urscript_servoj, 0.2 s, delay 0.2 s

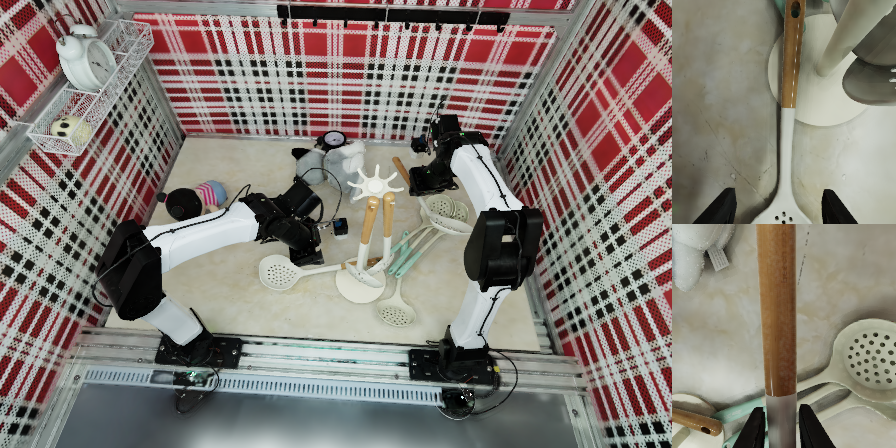R joints 8 106 97 -64 -11 -10, 408 -221 165, 26 22 -94, 32 -94 -13, 20. L joints -45 87 64 -42 11 31, 232 30 122, 15 -42 -89, -97 -22 -6, 55. Camera -196 -35 885, 56 3 -83, 6 -100 1
servoj([0.1320, 1.8456, 1.6916, -1.1166, -0.1917, -0.1679]) # right
rq_move(202) # right
servoj([-0.7830, 1.5244, 1.1159, -0.7366, 0.1954, 0.5336]) # left
rq_move(105) # left

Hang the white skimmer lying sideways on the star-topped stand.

rq_move(255) # right
servoj([-0.7509, 1.5579, 1.1264, -0.7655, 0.2757, 0.6118]) # left
rq_move(102) # left
